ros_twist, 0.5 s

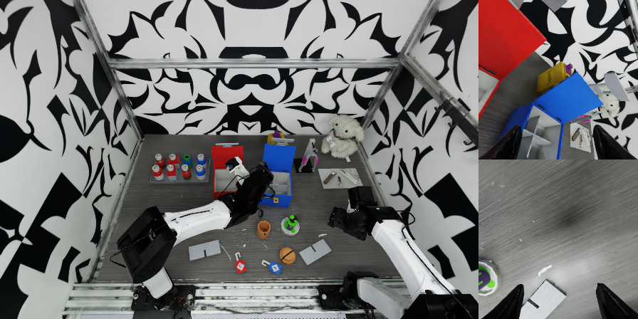R 214 -311 93, 31 -4 -95, -41 -91 -10, 72. L 371 -4 213, 92 -22 -31, 10 -64 76, 72. Camera -128 72 892, 63 -1 -78, -1 -100 1

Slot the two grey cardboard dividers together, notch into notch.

right_twist: {linear: {x: -0.046, y: 0.042, z: -0.042}, angular: {x: 0.20, y: 0.35, z: -0.58}}
right_gripper: {position: 0.072}
left_twist: {linear: {x: -0.077, y: 0.083, z: -0.056}, angular: {x: 0.44, y: 0.10, z: -0.53}}
left_gripper: {position: 0.072}
